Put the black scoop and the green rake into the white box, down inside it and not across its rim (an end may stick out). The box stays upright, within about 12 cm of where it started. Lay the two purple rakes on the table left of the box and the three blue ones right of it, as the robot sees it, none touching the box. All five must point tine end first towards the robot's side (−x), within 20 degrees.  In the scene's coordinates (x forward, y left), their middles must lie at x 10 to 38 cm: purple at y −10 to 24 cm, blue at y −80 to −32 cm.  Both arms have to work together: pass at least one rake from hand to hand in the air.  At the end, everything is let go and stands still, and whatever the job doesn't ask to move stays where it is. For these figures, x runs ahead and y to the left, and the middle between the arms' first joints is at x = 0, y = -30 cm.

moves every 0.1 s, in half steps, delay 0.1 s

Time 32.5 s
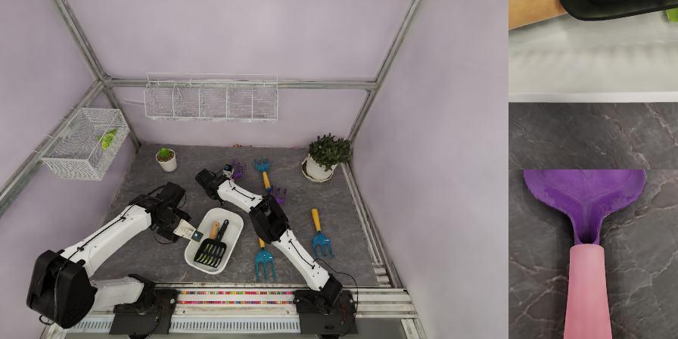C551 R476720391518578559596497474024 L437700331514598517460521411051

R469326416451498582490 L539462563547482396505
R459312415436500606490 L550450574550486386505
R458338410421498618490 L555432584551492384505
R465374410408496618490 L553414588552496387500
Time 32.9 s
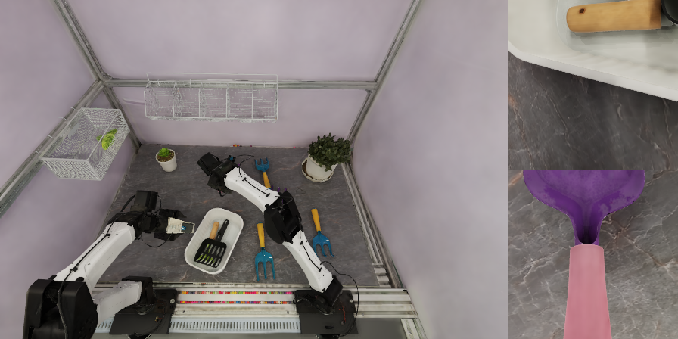C551 R470695382485589543592528473024 L437700338548579538492547412056

R457406403398490616490 L546390596548500396500
R444414397395484619490 L535376598545504406500
R438416401397482618490 L525376584539506423500
R438404413405482621490 L518388562534506436500
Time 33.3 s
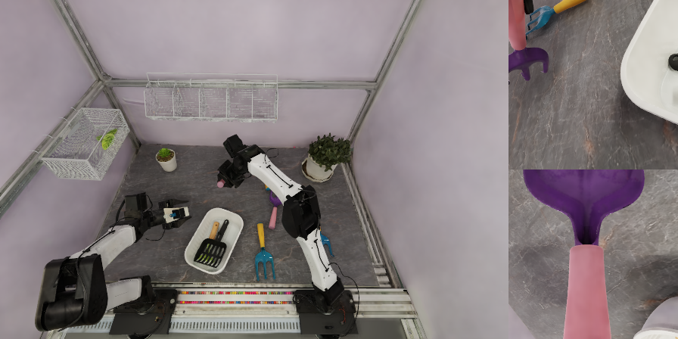C551 R470686374440580505567553449024 L441692352573541554525557422058

R443398434430482604490 L516412533528508453500
R456406446445482586490 L513432517521508465500
R469416463468484559490 L509450505518506479500
R482422474485486541490 L506462500513506488500
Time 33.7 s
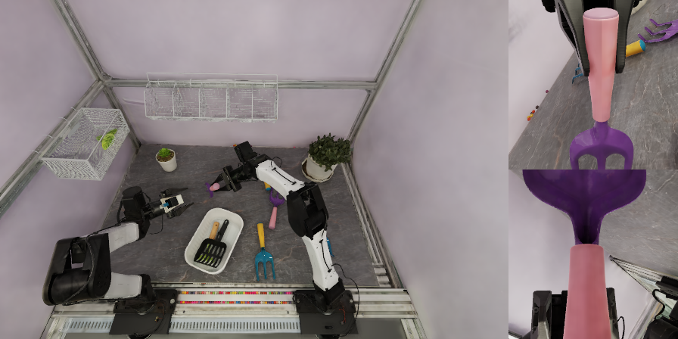C551 R463682367413546481544554428024 L442682359580518557538557427058

R490426479498488529490 L504476495509504493500
R496440482503490522490 L504486495506504496500
R499446480502490518490 L504490495506504496500
R501450481503490516490 L504494495
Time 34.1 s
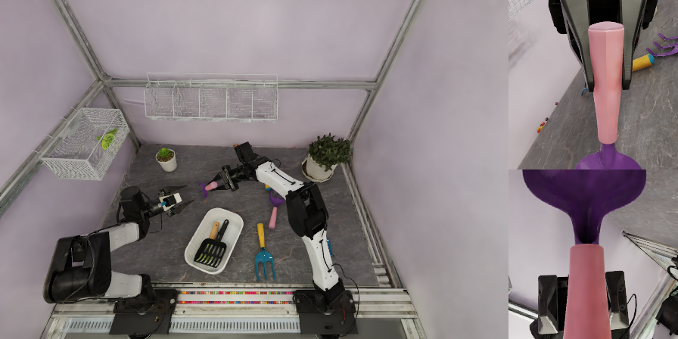C551 R461679366410537477541554426024 L442679360581513557540558429058

R501456481503492514490 L503496497
R501470485502494511490 L501496498
R501486492500496506490
hold
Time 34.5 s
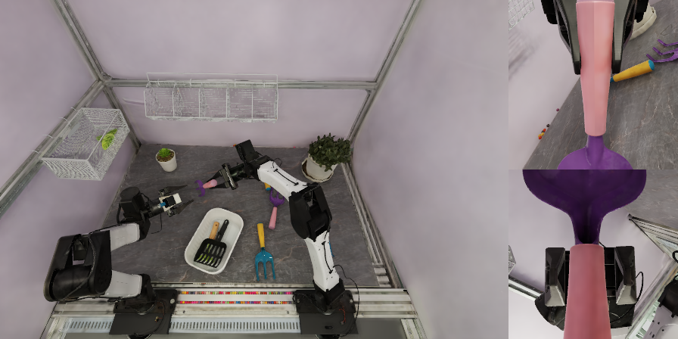C551 R461672364408531475539558429024 L443678359582511556539559430058

R499510502
R499510502
R499512502
R499510502
R499510504
R499510502
R499510502
R499510502
R499510502
R499510502
R499510502
R499508502
R499508502
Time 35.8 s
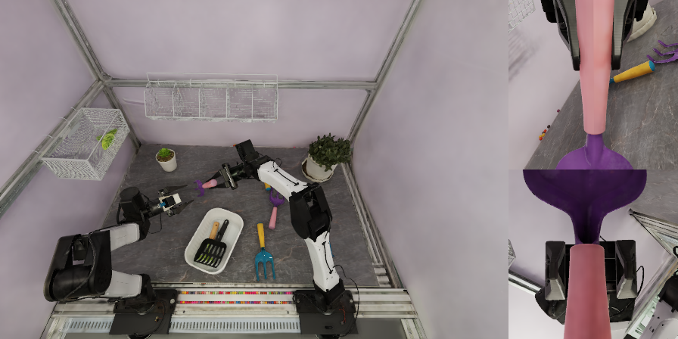C551 R461672363408530474539558429024 L443678359582511556539559430058

R499504502
hold
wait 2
L530502517499498502500
L562504535
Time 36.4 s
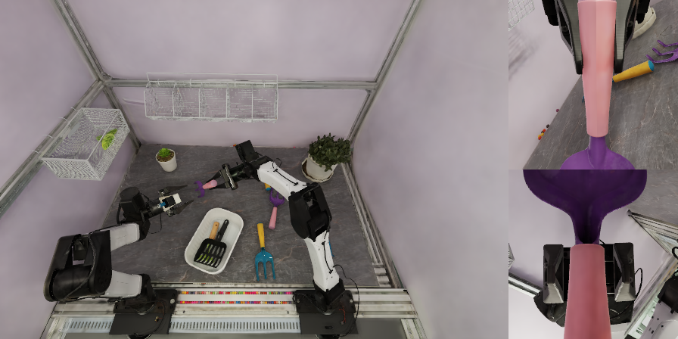C551 R461672363408531474540557428024 L443679359582511556540559429058

L578504548
L574492561504494501500
L548480562508490501500
L534474553511490500500
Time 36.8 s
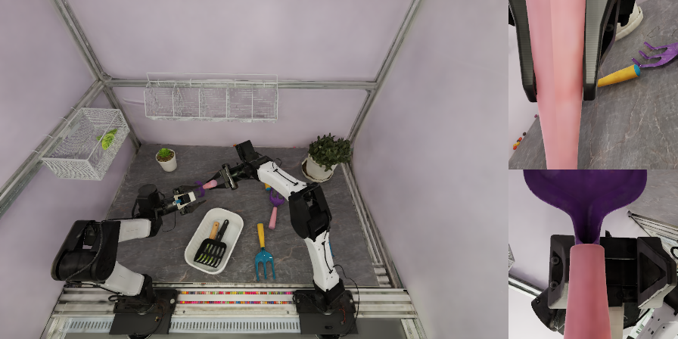C551 R461673364408531474540557428024 L455683363584516552536556425058

L516474538511490498500
L508476524510492497500
L504474518510494497460
L505474515509496499460
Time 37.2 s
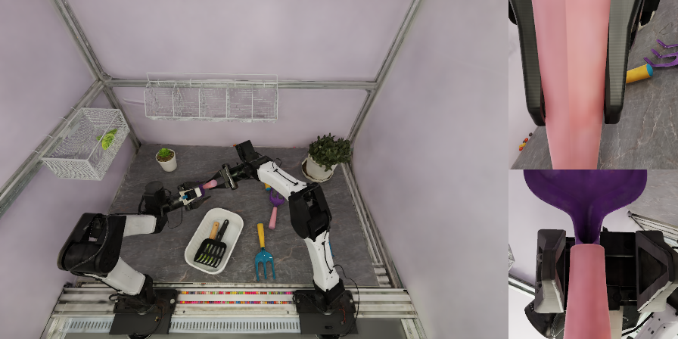C551 R461673364408531474540558428024 L457683367582515555539556427049

L507476511507498498460
R499496504 L512484502505504498481
R498496506 L512484502505504498483
R499496504 L510484502505504498483
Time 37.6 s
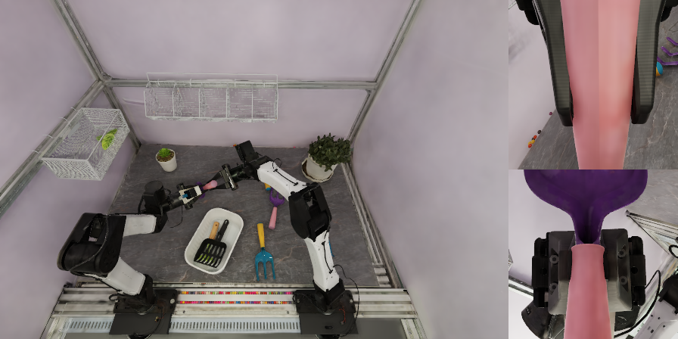C551 R461673363409531474540556427024 L457682369580515558540558429018

R497496503 L510484502505502498483
R497498503 L509486499
R499498504 L507486498
R497498503 L507488498
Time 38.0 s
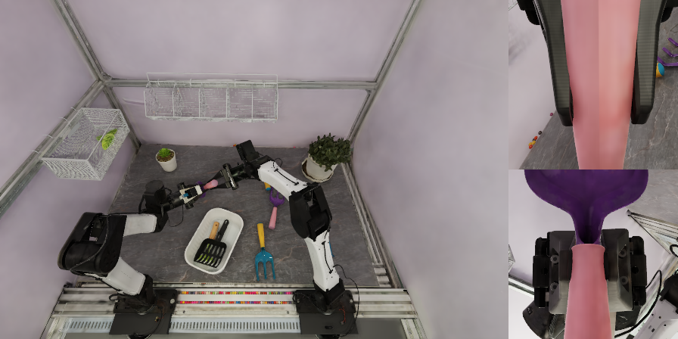C551 R461673364409531474540556427024 L457682369580515558541558429018

R497498503 L505488498
R497498503 L505488498
R497498503 L505488498
R497500503 L505488498
R497500503 L505488498
R495500502504502499529 L505488498
R495500502504502499529 L503488497
R495500502504502499524 L503490497
